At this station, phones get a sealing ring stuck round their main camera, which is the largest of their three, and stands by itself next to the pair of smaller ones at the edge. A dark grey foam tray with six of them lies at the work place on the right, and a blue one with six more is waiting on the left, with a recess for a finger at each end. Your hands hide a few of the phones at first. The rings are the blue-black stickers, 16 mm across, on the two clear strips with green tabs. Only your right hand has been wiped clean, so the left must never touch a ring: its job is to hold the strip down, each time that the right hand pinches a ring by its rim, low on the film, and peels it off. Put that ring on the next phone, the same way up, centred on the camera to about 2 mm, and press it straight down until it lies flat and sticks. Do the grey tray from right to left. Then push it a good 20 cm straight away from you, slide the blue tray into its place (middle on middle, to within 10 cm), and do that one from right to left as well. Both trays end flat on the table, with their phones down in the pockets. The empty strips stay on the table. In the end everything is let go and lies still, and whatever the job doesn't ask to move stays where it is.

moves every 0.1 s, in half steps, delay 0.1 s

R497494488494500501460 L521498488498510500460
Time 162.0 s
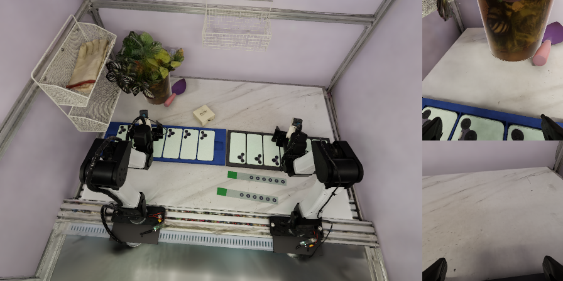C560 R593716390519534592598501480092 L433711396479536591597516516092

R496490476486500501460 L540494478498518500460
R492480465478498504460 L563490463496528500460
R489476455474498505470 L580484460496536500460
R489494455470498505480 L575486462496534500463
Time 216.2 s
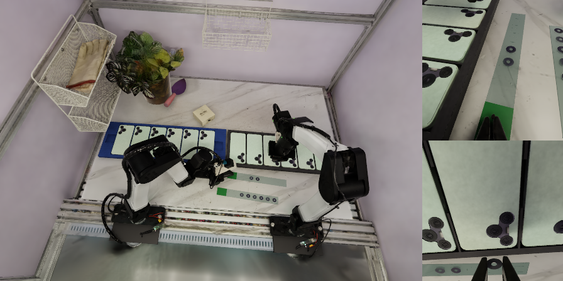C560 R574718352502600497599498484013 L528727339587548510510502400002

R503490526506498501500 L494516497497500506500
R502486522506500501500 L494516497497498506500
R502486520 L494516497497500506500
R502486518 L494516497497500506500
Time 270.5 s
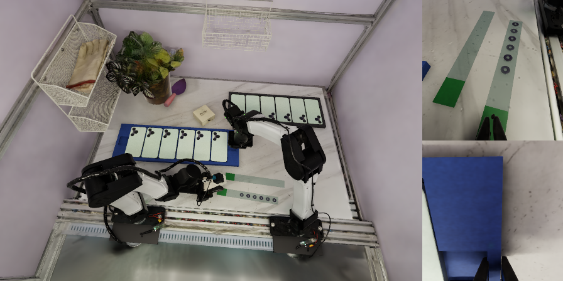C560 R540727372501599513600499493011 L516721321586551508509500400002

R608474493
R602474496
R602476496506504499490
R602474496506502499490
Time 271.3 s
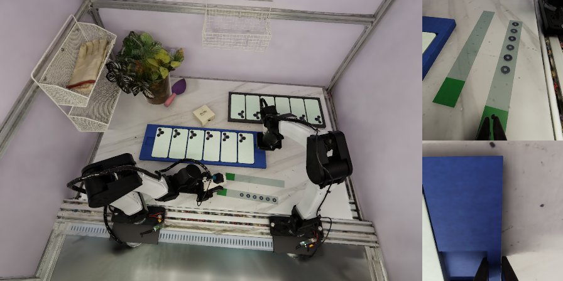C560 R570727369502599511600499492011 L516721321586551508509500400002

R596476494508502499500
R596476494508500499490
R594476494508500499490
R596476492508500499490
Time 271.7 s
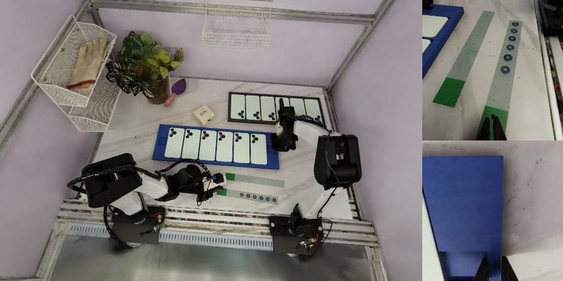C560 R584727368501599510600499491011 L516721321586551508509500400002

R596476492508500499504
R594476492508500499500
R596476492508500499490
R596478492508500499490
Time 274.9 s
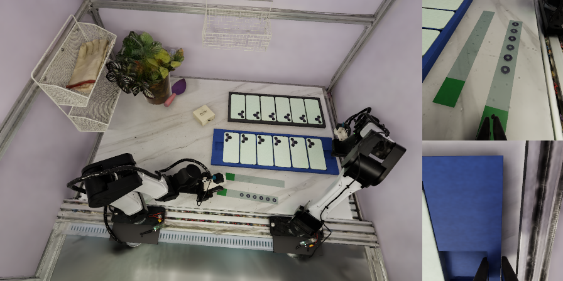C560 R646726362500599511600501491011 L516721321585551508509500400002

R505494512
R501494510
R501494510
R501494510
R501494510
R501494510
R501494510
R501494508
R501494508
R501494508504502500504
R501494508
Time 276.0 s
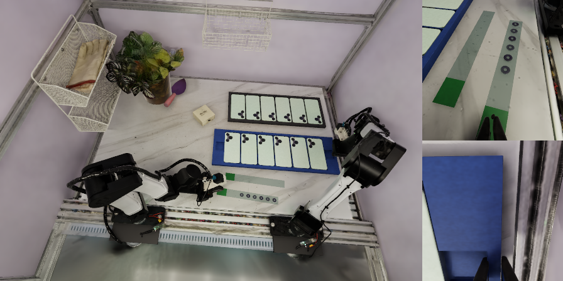C560 R646726362501599512600500491011 L516721321585551508509500400002

R501494508504500500490
R501496506
R501496506502500500504
R499496506
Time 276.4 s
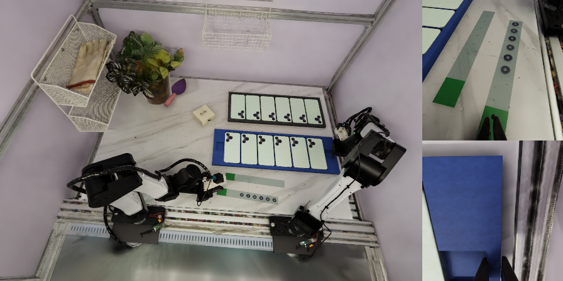C560 R646726362501599512600500491011 L516721321585551508509500400002

R498496504
R498496504502500500490
R500500502
R500504500502502500504
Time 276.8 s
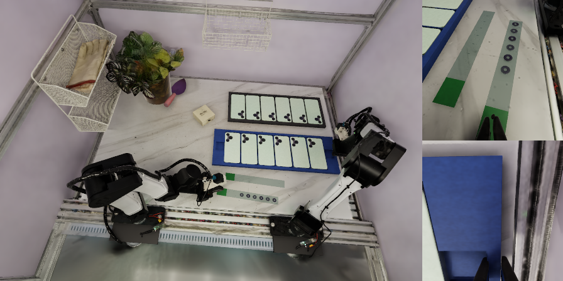C560 R646726362501599513600500491011 L516721321585551508509500400002

R500504500502502500514
R498504500500502500510
R495506490496498500505
R485512473488496505500
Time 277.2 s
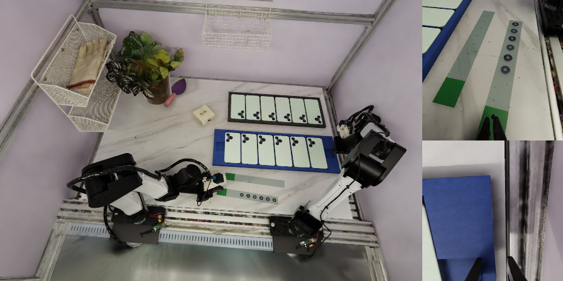C560 R648725366503598519599499488021 L516721321585551508509500400002

R487512471486494503500
R487512471486492503500
R487512471486492503500
R487498471486494503500
R487482471486496503500
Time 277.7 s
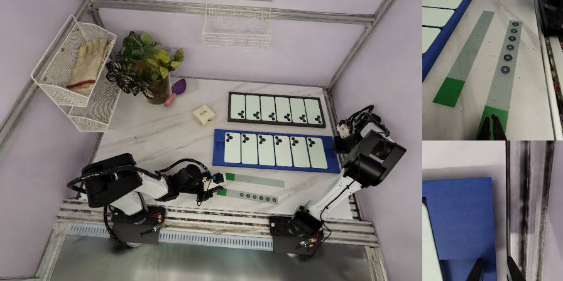C560 R648725366503598519599499489020 L516721321585551508509500400002

R470460463486496505500 L500508500
R454442459486496505500 L498516498
R443440456486494505500 L498520498
R424464445485494508500 L498518498
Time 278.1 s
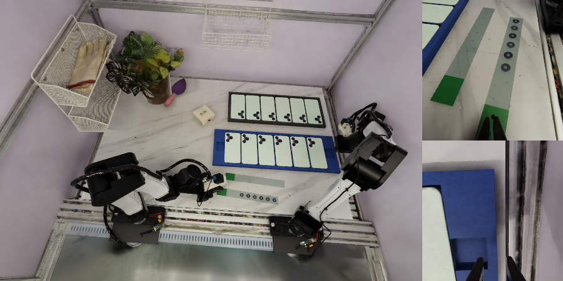C560 R646716363506598519599496490020 L516723321585553507509500400002

R405496437481494510500 L500512500
R390518425479496512500 L502508500503498494500
R415524438479498512500 L502502500503498494500
R424518443483500510500 L502502500503500494500
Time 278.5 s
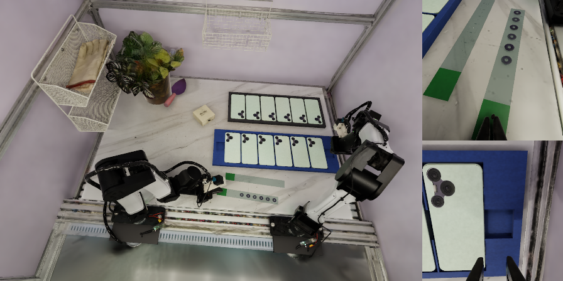C560 R634713357504599517600497494020 L515727321584553508509500400002

R422516444485500508500 L502500498
R405520433483498508500 L500506498
R426516447485498508500 L498504498
R430516449485500508500 L498506496
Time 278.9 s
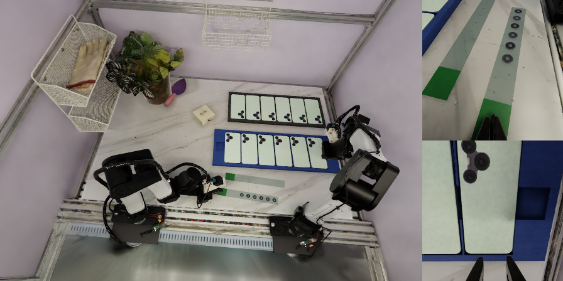C560 R624712352504599516600497496020 L516727321585552508509501400002

R426520441483502508500 L494510497
R406522429481500508500 L491514495
R426516441483500508500 L491514495
R430514441483502506500 L489514493
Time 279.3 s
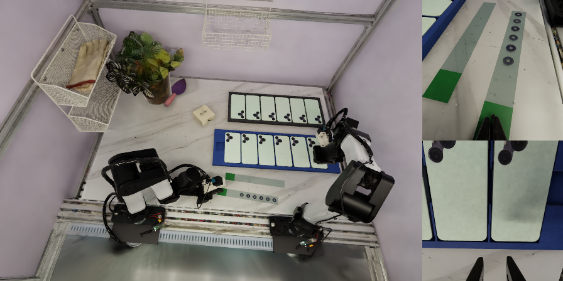C560 R613712347503599515600497498020 L516727321587549509509502400002

R425520435481502506500 L489516493
R410522425479500506500 L489516493497500506500
R431518435479502506500 L489514493497500506500
R435518434479504506500 L489516493497500506500
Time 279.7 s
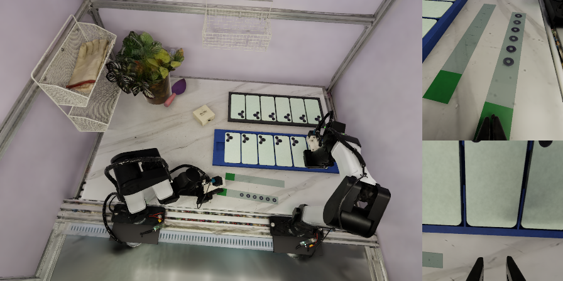C560 R603711342503599515600497501020 L516727321587549509509502400002

R430520429479504506500 L489516493497500506500
R413522418476502504500 L489514493497500506500
R439518430478504504500 L489514493497500506500
R443518429476506502500 L491514493497500506500
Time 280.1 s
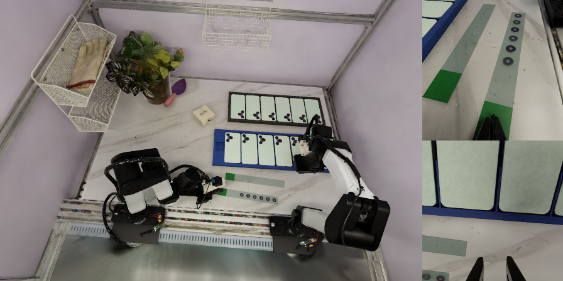C560 R591711337501599514600499504020 L516727321587549509509502400002

R440522426476508502500 L491514495497500506500
R423522415476504500500 L491514495497500506500
R446518427476506500500 L491514495497500506500
R458520422476508498500 L491514495497500506500
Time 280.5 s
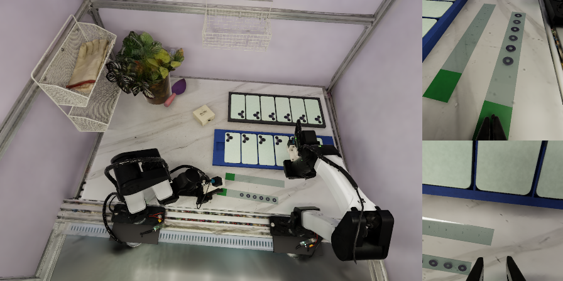C560 R580711331499599513600501507020 L516727321587549509509502400002

R459522414476510496500 L491514495497500506500
R448524401476504496500 L492514497497500506500
R467520415478508496500 L492512497497500506500
R488536425477510494500 L492512497497500506500
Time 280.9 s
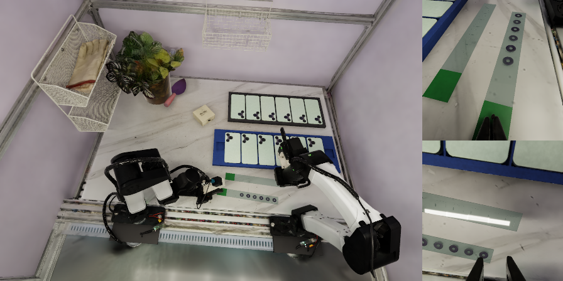C560 R571712323497599511600502508020 L516727321587549509509502400002

R499548432477510492500 L492512497499500506500
R499554434479506492500 L492512497
R498548446483504494500 L492512497
R502540458487504495500 L491512495497500506500
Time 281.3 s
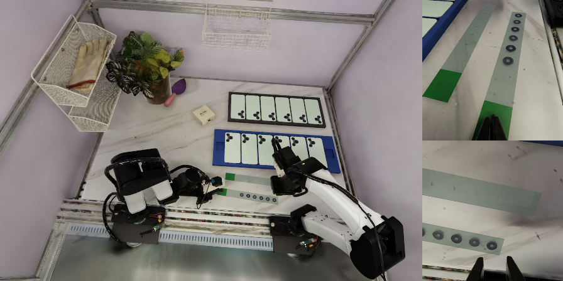C560 R570717316498600506600502506020 L516727321587549509509502400002

R502534464487504495500 L491512495497500506500
R504530465487504493500 L491512495497500506500
R507530469487502493500 L493512495
R509532473487502493500 L493512495
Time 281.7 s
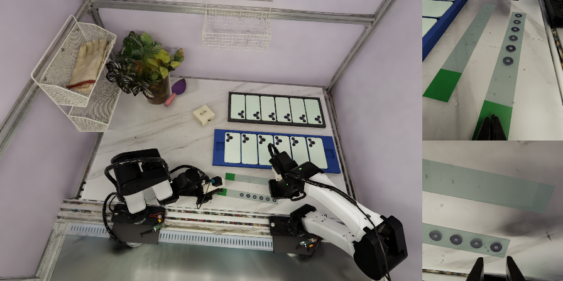C560 R569720315497600506600502505020 L516727321587549509510502400002

R511534473487502493500 L493512495
R511534475487500493500 L493512495
R511528473487500491500 L491512495499502506500
R511522473485500491500 L491512495499502506500
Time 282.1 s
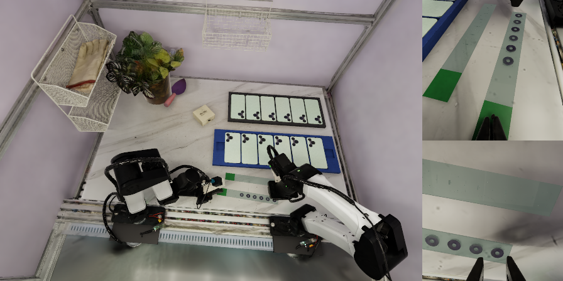C560 R569722315497600506600502504020 L516727321587549510510502401002

R511518473485500493500 L491512495499502506500
R513518473485500491500 L492514497499500506500
R515518472485500491500 L492512497
R515518472485500491500 L492512497499500506500
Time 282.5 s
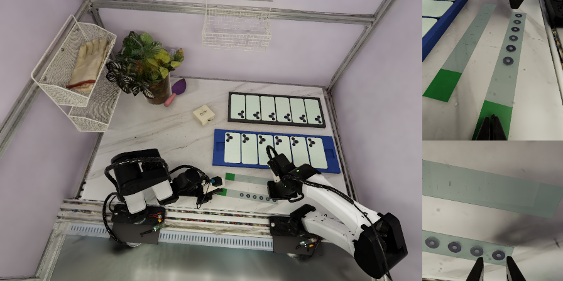C560 R568723315498600506600502504020 L516727321587549510510502401002

R513514474487500493500 L491512495499502506500
R510508481491500495500 L491512495497502506500
R507504487 L491512495499502506500
R505502489 L492512497
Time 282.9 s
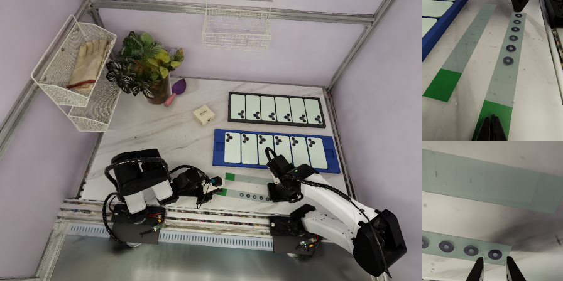C560 R569725313500600502600500504020 L516727321587549510510502401002

R503502494 L494512497
L494512497
L492514497499500506500
L492514497499500506500
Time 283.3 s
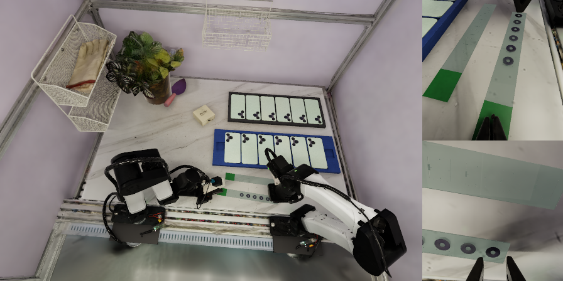C560 R570725312500600501600500504020 L516727321587549510510502401002

L492514497499500506500
R500506500 L492512497499502506500
R498512498 L491512495499502506500
R498512500 L492514497499500506500
R496514504 L494512497
R495514511 L494510497
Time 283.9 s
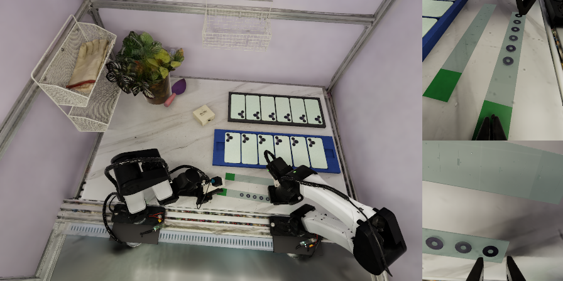C560 R571727310502600498600498504020 L516727321587549510510502401002

R495514511 L494512497
R495510513 L494512497496502504500
R493508513504500504500 L494512497
R493508513506500503500 L494512497497502506500
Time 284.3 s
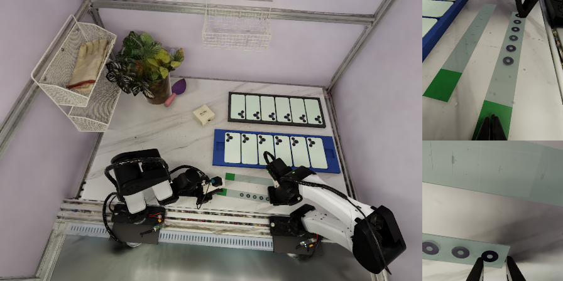C560 R571728310502600498600498504020 L516727321587549510510502401002

R493508513506500503500 L492512497497502506500
R493508513506500503500 L494512497
R493508513506500503500 L494510497
R493508513506500503500 L494510497
R493508513506500503500 L494512497
R493508513506500503500 L494512497
R493508513506500503500 L494510497
R497500506502500502500 L494510497
R500492500 L494510497
R500484502 L494512497
R498476504506500503500 L494510497
R498480504506500503500 L494510497
R495482509506500503500 L494510497
R495486511 L494510497
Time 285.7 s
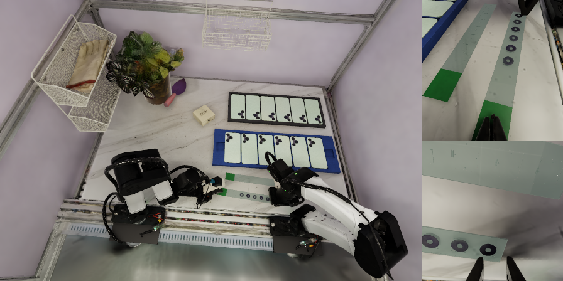C560 R571727309501600499600499504020 L516727321587549510510502401002

R495488511 L494510497
R493488513 L494510497
R493488513 L494510497
R493490513 L494510497498502504505
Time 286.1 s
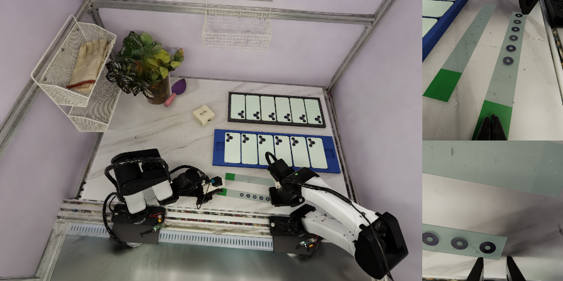C560 R571726309501600499600499504020 L516727321587549510510502401002

R495492509 L494510497
R498496504 L494510497
L494512497
L494512497497500506500
